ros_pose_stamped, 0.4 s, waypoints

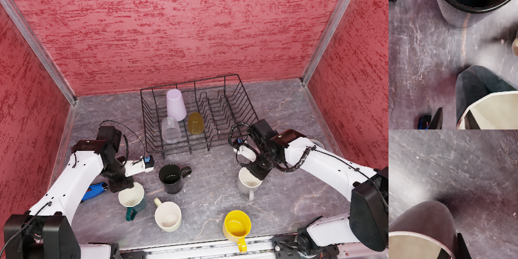R 246 -189 84, 14 11 -98, 68 -73 1, 8. L 236 248 106, 3 -17 -99, -96 -28 2, 26. Camera -82 43 854, 56 -4 -83, -9 -100 -2
right_pose: {position: {x: 0.2455, y: -0.1888, z: 0.0844}, orientation: {x: -0.927, y: -0.365, z: -0.085, w: 0.029}}
right_gripper: {position: 0.0082}
left_pose: {position: {x: 0.2359, y: 0.2476, z: 0.1064}, orientation: {x: 0.798, y: -0.596, z: 0.063, w: 0.058}}
left_gripper: {position: 0.0259}

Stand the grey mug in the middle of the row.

right_pose: {position: {x: 0.2417, y: -0.1907, z: 0.0787}, orientation: {x: -0.927, y: -0.365, z: -0.081, w: 0.030}}
right_gripper: {position: 0.0000}
left_pose: {position: {x: 0.2405, y: 0.2652, z: 0.1936}, orientation: {x: 0.856, y: -0.503, z: 0.104, w: 0.052}}
left_gripper: {position: 0.0356}
